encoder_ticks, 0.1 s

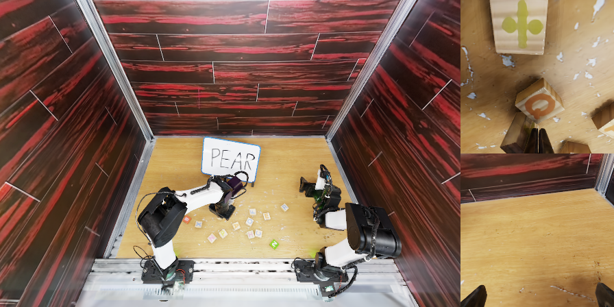R joints -11 89 16 57 -9 3, 370 -344 90, 95 -2 -30, -4 -100 -8, 94. L joints -45 102 65 -53 0 -12, 215 93 32, -2 2 -100, -54 -84 0, 0. Camera -112 55 891, 63 0 -78, 0 -100 0
1928,3064,2226,2701,1950,2087,94,1537,3209,2785,1442,2054,1912,0

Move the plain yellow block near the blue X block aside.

1928,3064,2226,2701,1950,2087,94,1556,3169,2751,1449,2053,1936,0
